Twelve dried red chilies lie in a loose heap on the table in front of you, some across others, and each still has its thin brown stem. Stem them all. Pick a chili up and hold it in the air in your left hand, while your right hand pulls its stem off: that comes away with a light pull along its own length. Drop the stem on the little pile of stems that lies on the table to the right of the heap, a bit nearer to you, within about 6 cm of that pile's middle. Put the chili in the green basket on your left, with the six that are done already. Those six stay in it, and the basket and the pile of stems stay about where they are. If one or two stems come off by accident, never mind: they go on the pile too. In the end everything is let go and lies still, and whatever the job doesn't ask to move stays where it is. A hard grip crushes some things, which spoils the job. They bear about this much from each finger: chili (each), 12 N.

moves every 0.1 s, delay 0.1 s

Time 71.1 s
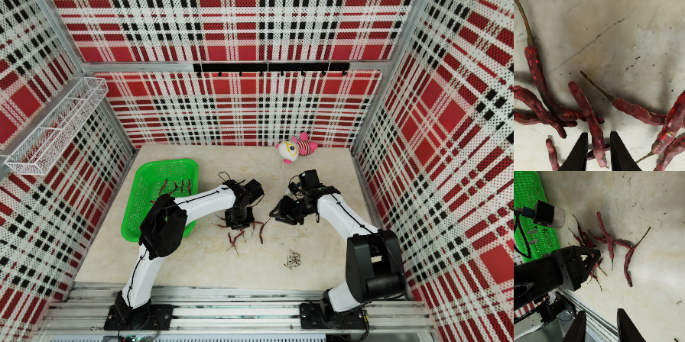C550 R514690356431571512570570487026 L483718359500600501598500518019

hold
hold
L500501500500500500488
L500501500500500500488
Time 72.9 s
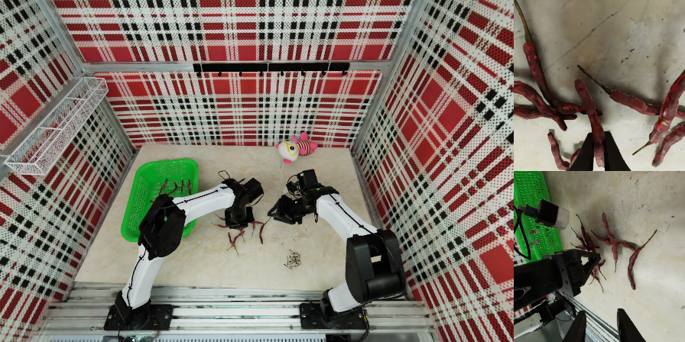C550 R509690356430570513570572494026 L484714358506600499599494512008

R452495501519492508500 L494441521502516460500
R451492504522493510500 L497447527503519457500
R456490507522494509500 L501457528503521457500
R461489509521496509500 L502463526503522458500
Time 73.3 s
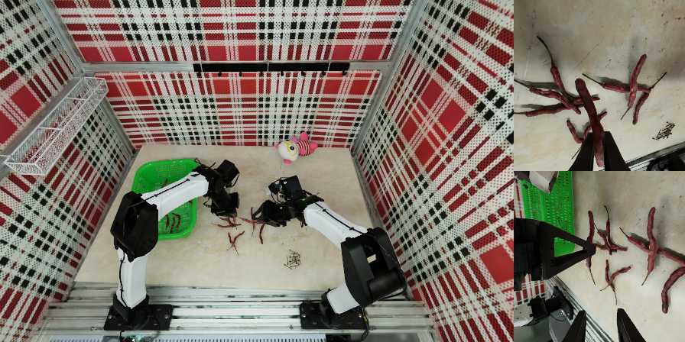C550 R496690354424563514565575511026 L478702366535594496594465504008

R470490510517498507500 L504468521503520463500
R477495508513499506500 L506472518504517468500
R487500506508501503500 L509479510503513477500
R494503504504502502500 L510482503503509484500
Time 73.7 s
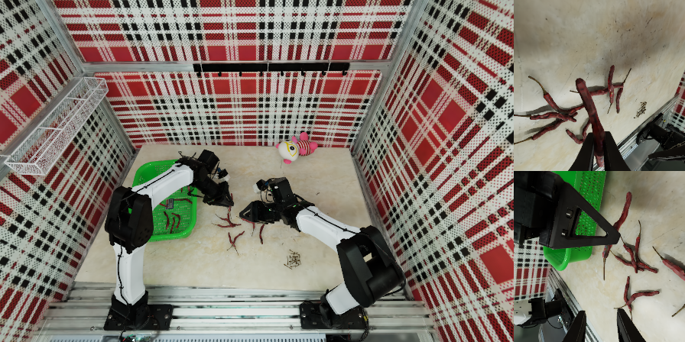C550 R486687356419555519558577527026 L475697373560580490579439492008

R498504503502502501500 L509482500503506489500
R499505501 L507483501502503492500
R500506500 L505485502502502493500
R500506499 L505485503502501494500
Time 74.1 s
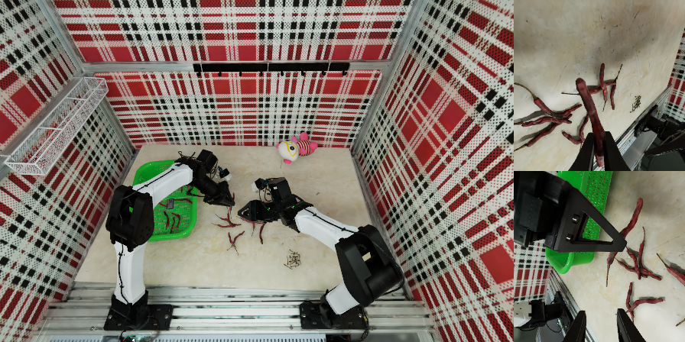C550 R485686357418553521557577529026 L477696373564575486574434487008

R500505499 L504487503502501495500
R499503500 L502490503502500496500
L500493502
L499496502
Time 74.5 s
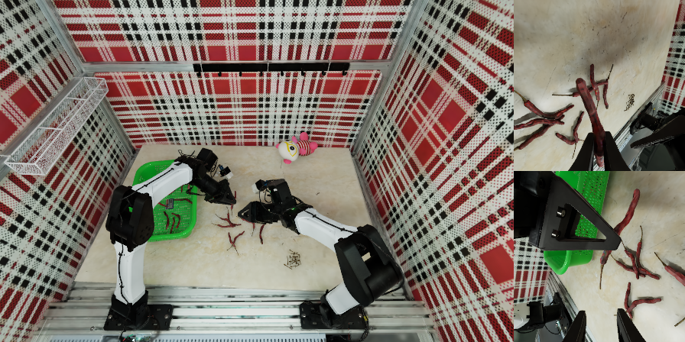C550 R485688356418553522558577528026 L478694373567573486571431486008

L499497502
L499497501
L500498500
L499498500
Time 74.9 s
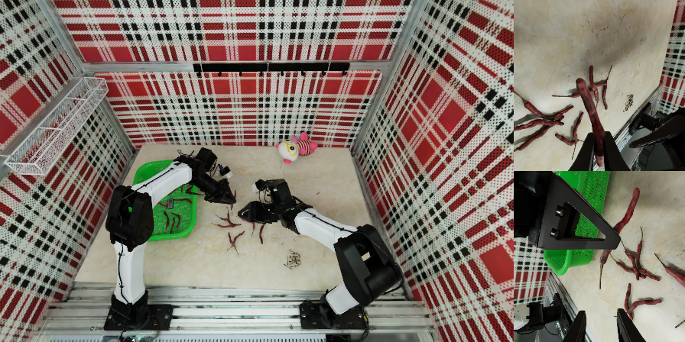C550 R485688357418553522558577529026 L478693374568572487571431486008

L499498499
L499498499
hold
hold
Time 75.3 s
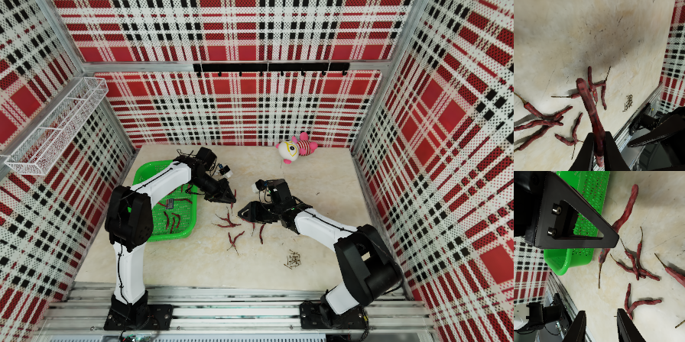C550 R485688357418553522558577529026 L478692374568572488570430485008

L499502499
L499502499
hold
hold
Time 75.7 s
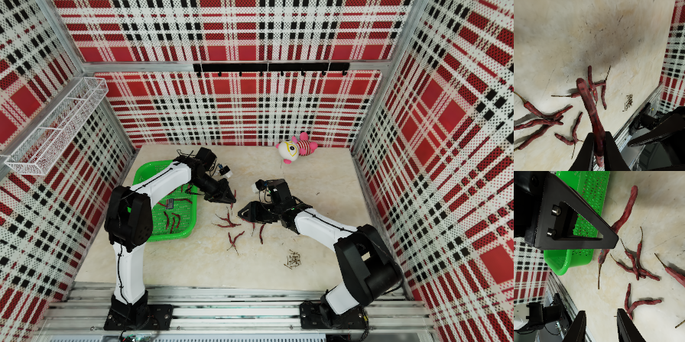C550 R485688357418553522558577529026 L478693373568572487570431485008

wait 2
R493503504499500500500
R486505509498500501500
R480507512497499500500
R477500516499498501500
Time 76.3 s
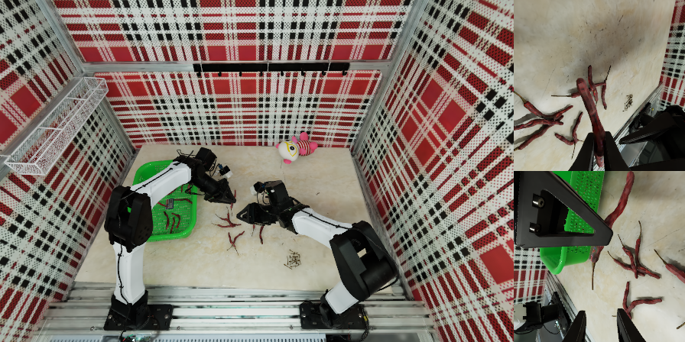C550 R483692356419556519559577526026 L478693373568572487570431485008

R479492516502498502500
R484491513503499502500
R488493509502499502500
R489493509
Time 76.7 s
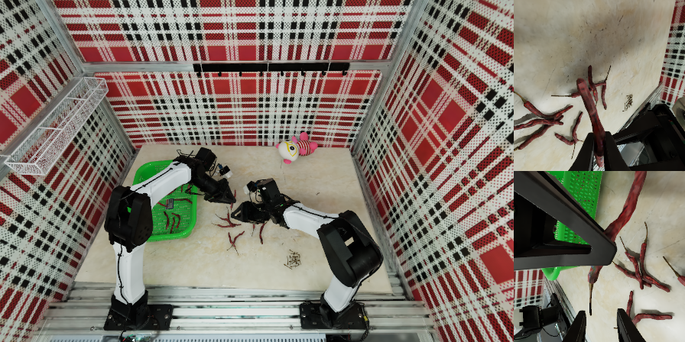C550 R478694358419557515559577526026 L478693373568572487570431485008

R489492510502500502500
R489491509503500502500
R491490509503500502500
R493489509503500502500
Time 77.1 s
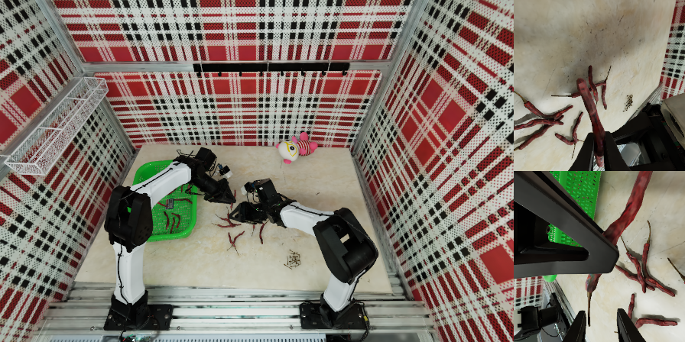C550 R476696358419557514559577525026 L478693373568572487571431485008

R495489509503501502500
R496489508503501502500
R496489508503501502500
R496489508503501502500
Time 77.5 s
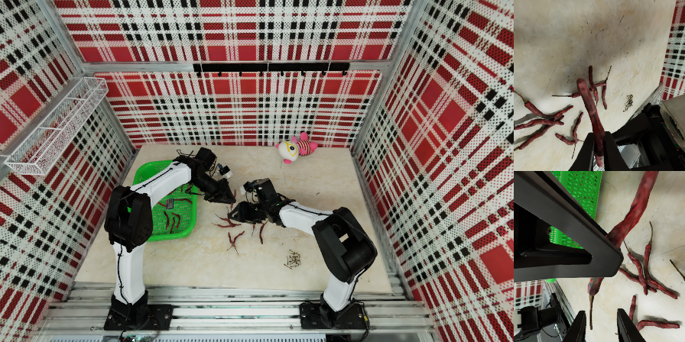C550 R476696359419557514559577526026 L478693373568572487571431485008

R497490507503501502500
R498493505
R499497502
R500498501
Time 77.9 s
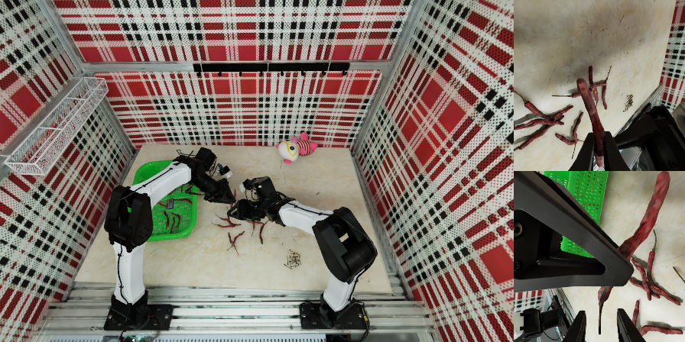C550 R475694360418556515558577527026 L478693373568572487571431485008

hold
hold
hold
R500499500500500500479
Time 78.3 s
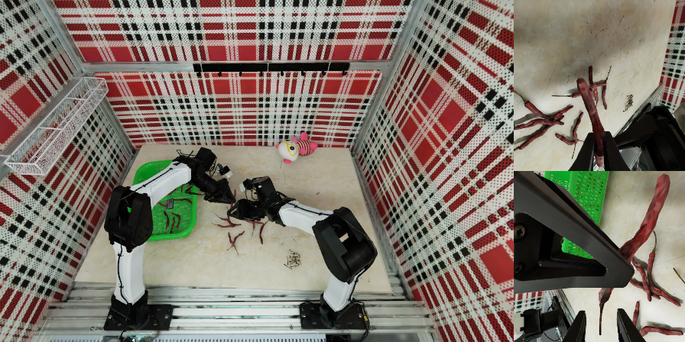C550 R475693361418556516558577527026 L478693373568572487571431485008

R500499500500500500479
R500499500500499500490
hold
hold
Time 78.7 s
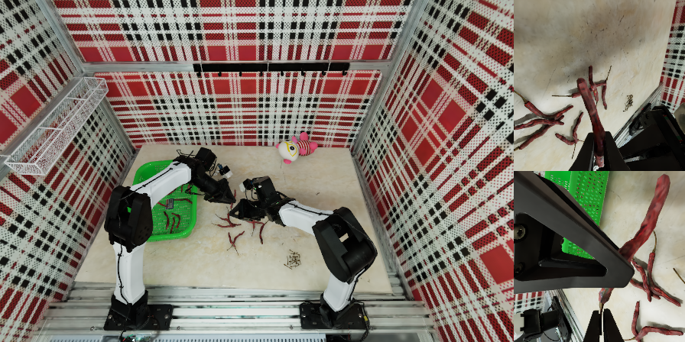C550 R475693361418556516558577527002 L478693373568572487571431485008

hold
hold
hold
hold
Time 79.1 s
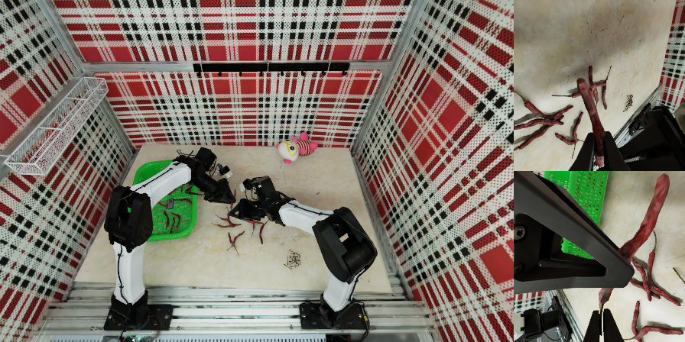C550 R475693361419556515558577527002 L478693373568572488571431485008

hold
R500500499
R500500498
R501500495
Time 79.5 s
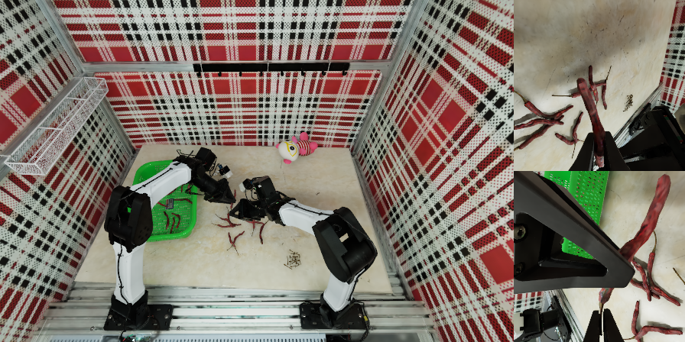C550 R475693361419556515558577527002 L478693373568572487571431485008

R501501493
R502501489
R503501486
R512497484
R521492484
R537491480497501497500 L489498502501499504500
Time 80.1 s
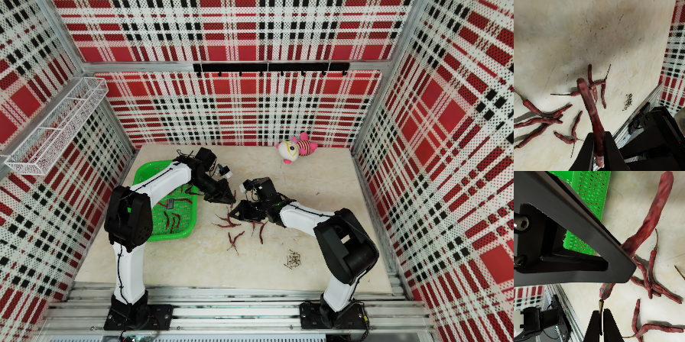C550 R475693359418555515557577528002 L478693373568572487570430486008

R549491478495501495500 L479495503501498507500
R563505469491501490500 L460491505502497512500
R570519459486500486500 L447486506503496515500
R574532449483499483500 L432484507505495519500
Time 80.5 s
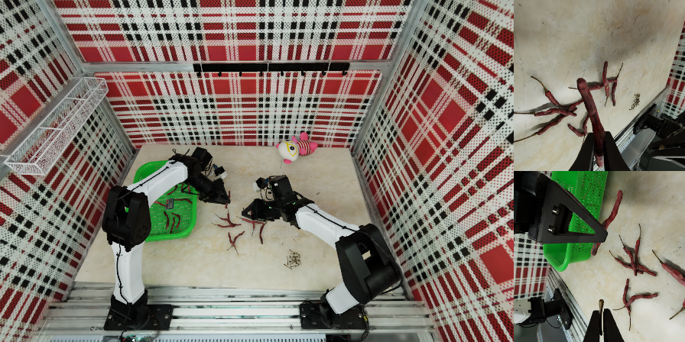C550 R489686356420557518560575527002 L470693374563577488576436489008

R576538443481498482500 L421486506505495523500
R574540440480497482500 L414491504504495526500
R571540439480496483500 L411496504503496528500
R560541442481496485500 L415511502502496528500
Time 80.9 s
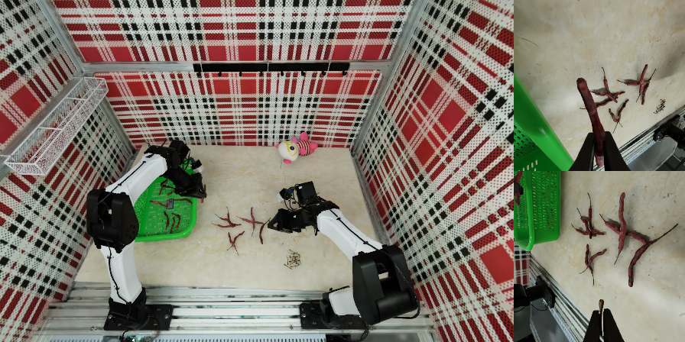C550 R513694346430570513571568516002 L446690378546589497588454494008

R552543444483495486500 L419523502502496528500
R538542451485495488500 L440539501501498523500
R529541458487496489500 L457551501501499519500
R520535467490496492500 L477551504502501512500
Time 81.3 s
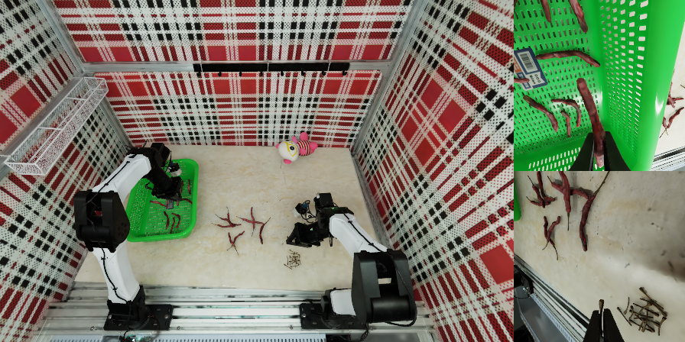C550 R527704336438579504578561510002 L422698377523597499597477500008

R514532472492498494500 L487547509504501507500
R510522479494499496500 L493538512504501503500
R506515483495499497500 L495533511503501502500
R504510486495499498500 L497525509
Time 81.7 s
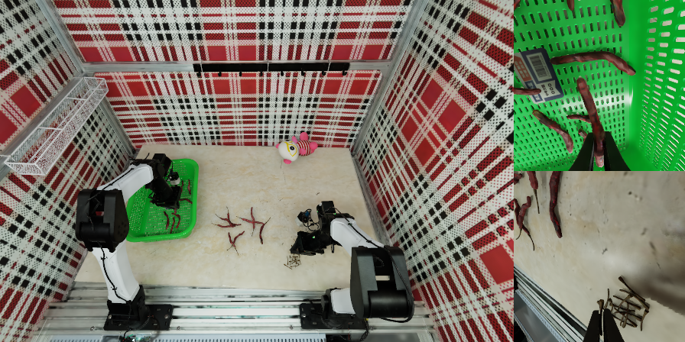C550 R531710332442581501581558511002 L418710378516599501599484499008

R504509485494500498500 L498519505
R504509484493500498500 L499514503
R504509484493501498500 L499513501
R503508484493501499500 L499512499
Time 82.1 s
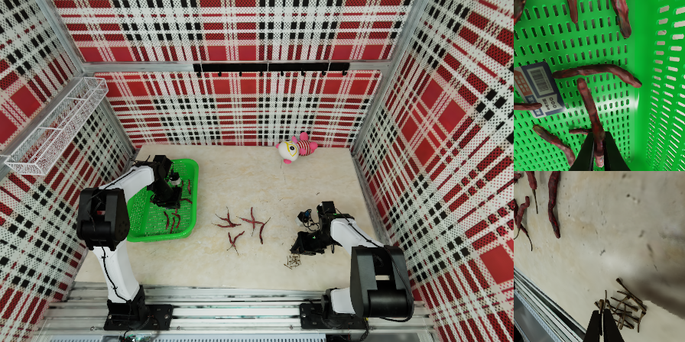C550 R531711332442582500581558511002 L418712379516599503599484498008

R502505487494500499500 L499512498
R501502492496500499500 L499511498
R500500497 L499508498
L500503500
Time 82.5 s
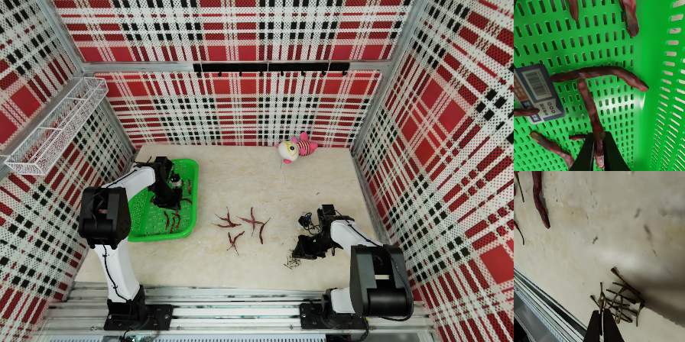C550 R532713329443582496582557508002 L418714379515599501599485498008

hold
hold
hold
hold
R500499501500501500525 L500499501501500500512
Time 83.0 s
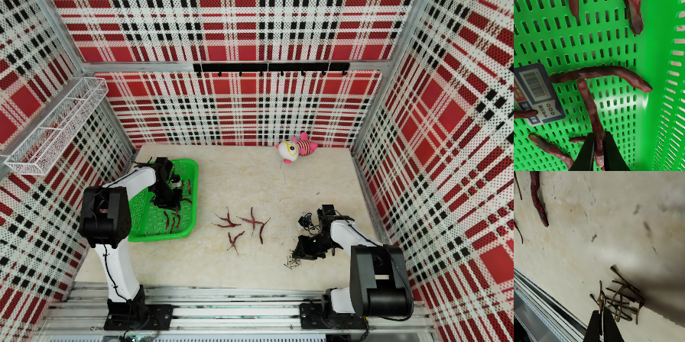C550 R532713328443582496582557507002 L418715379515599501599485498008

R500500501500501500525 L500499501501500500512
R500499501500501501515 L500499501501500500508
hold
hold
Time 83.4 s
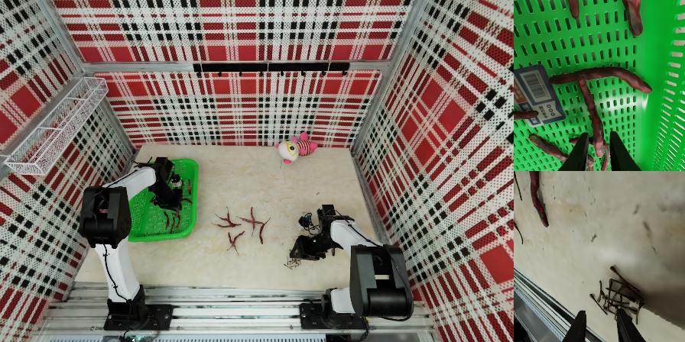C550 R532713328443582496582557507026 L418715379515599501599485498019

hold
R499494501 L501488499
R499488502500502502500 L502477498
R498479505501504503500 L504456499501499501500
R497470510502506505500 L507436501502498502500
R495464519502507506500 L525423497503497502500
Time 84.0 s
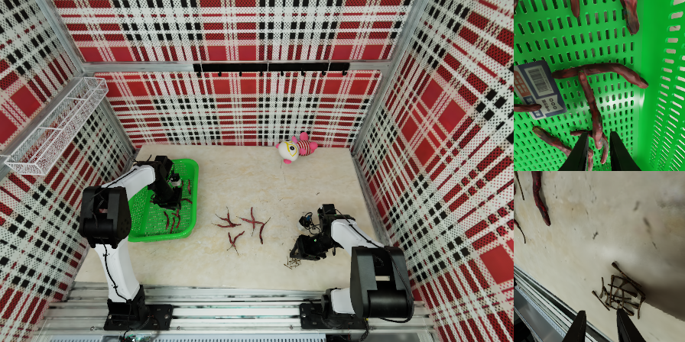C550 R532710329443582497582558505026 L417709380514599501599486498019

R493462524501508507500 L543420488502497502500
R491465531500509508500 L566443476500497502500
R490469534499510509500 L578467471498496502500
R489475535498510509500 L581488469497494503500
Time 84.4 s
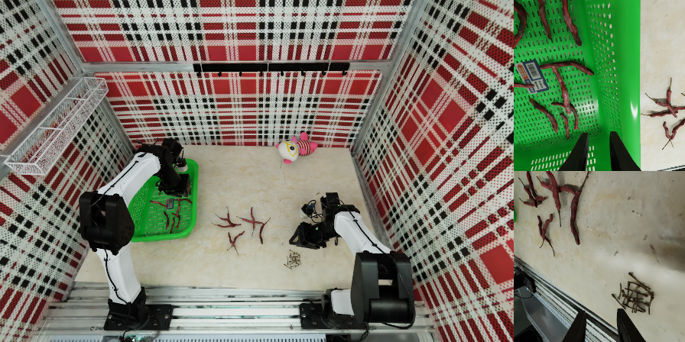C550 R531699338438579504579562500026 L436691377513599504599487495019

R489478536498510509500 L580495475499492503500
R489480534500509508500 L580497482501490503500
R490482534501508507500 L580502485501489503500
R491484530502506506500 L578512486500489503500
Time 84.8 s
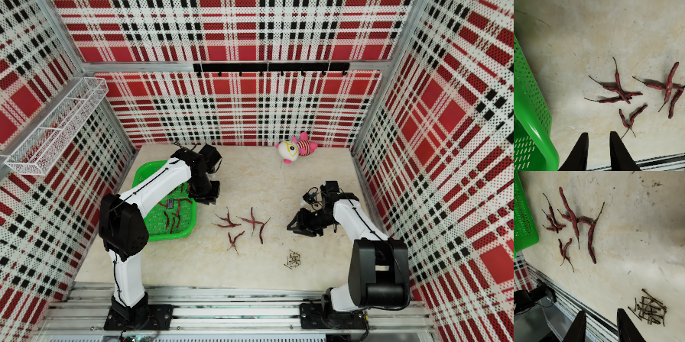C550 R529695347435575507575566491026 L461690370511599504599489495019

R491485528502505506500 L574519484500489504500
R491487522503504505500 L562528486500490504500
R492489519503503504500 L552534489501491504500
R493491514503501503500 L538535493501492503500
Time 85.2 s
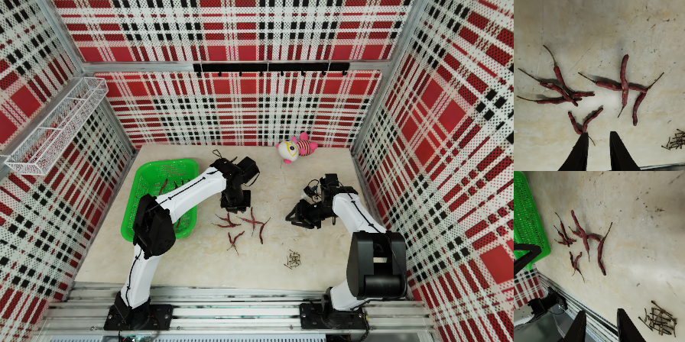C550 R528692353432573511571568486026 L488699362507600503600493499019

R494492511503500503500 L531532498503493501500
R495494508503499503500 L522524503503494499500
R495494507503499502500 L518517504504495499500
R495495507504499502500 L511511503503497499500
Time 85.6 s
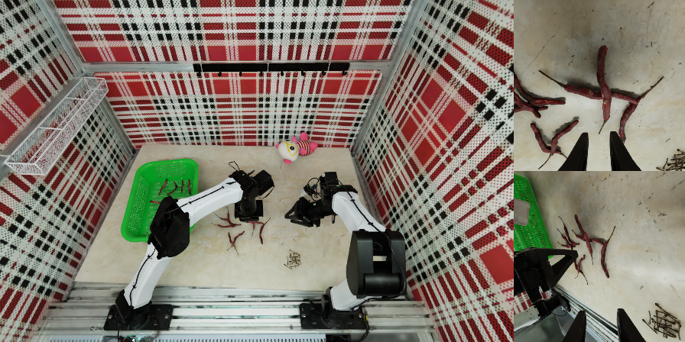C550 R528691354432572512571569485026 L494708362506600504600494503019

R496495507504499502500 L508507500
R496495506503499502500 L505505499
R498496504 L502504498
R498498503 L501504498
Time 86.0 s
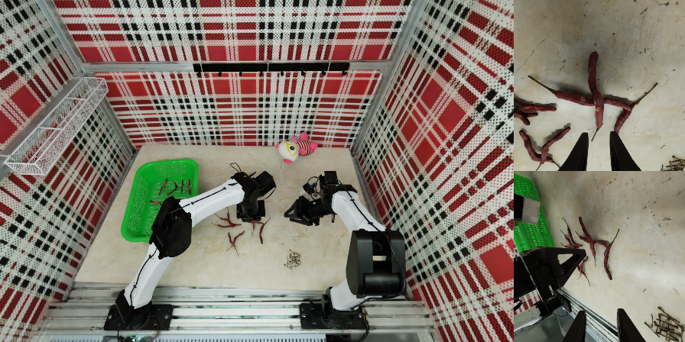C550 R527690356431571513570571487026 L496709362507600506600493505019

L501504498
L501504497
L500504498
L500503499
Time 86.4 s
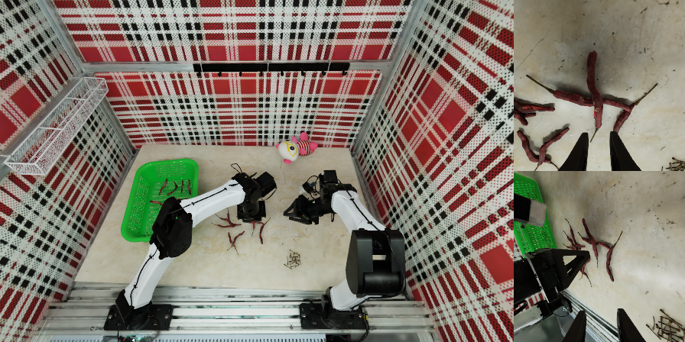C550 R526690356430570513569571487026 L497710362506600506600493505019

hold
hold
hold
hold
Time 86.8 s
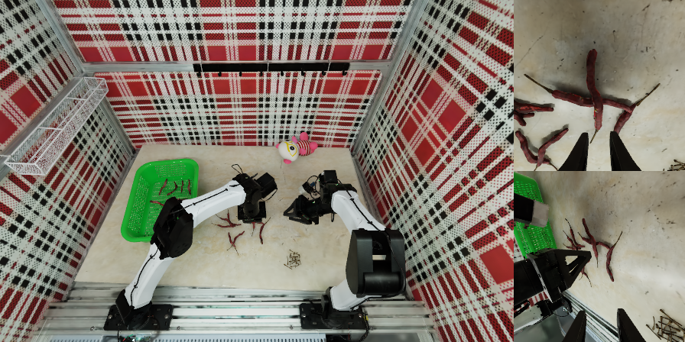C550 R526690356430570513569571487026 L497710362506600506600494505019

hold
L500504500499502502500
L500508499498504503500
L500513500497504503500
L500513500497504503500
L501509500498503502500
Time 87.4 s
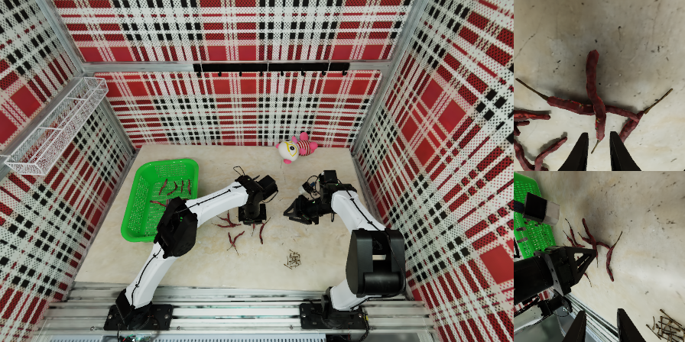C550 R526690356430570513569571487026 L496715362503600503600497504019

L502506501
L502502501499502501500
L502500501
L502498501
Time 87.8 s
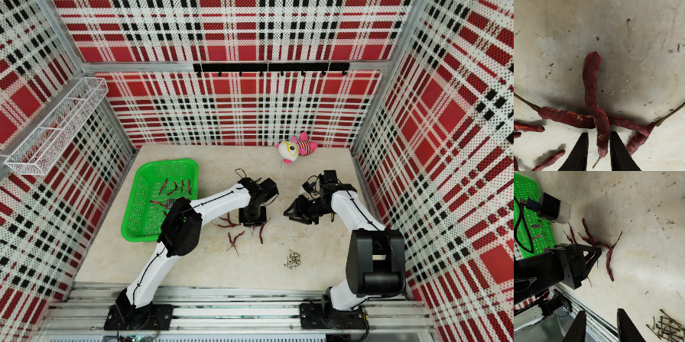C550 R526690356430570513569571487026 L496719361500600501600500503019

L501496500
L501495500
L501495500
L501496500
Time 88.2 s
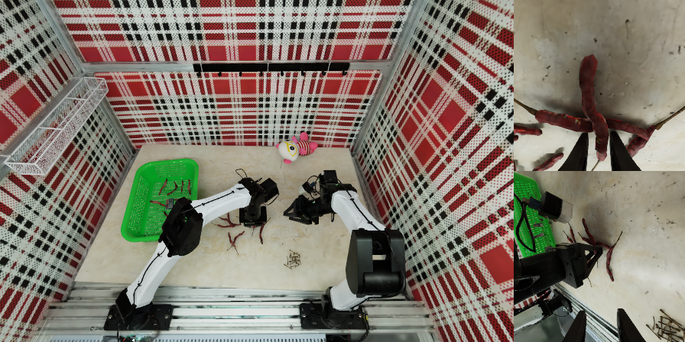C550 R526690356430570513569571487026 L496719362500600501600500503019

L501497500
hold
hold
hold
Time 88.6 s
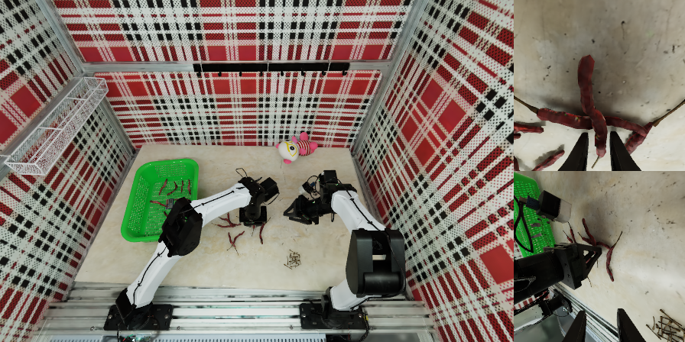C550 R526690356430570513569571487026 L496718362500600501600500502019

hold
L501499500500500499489
L501499500500500499489
L501499500500500500494
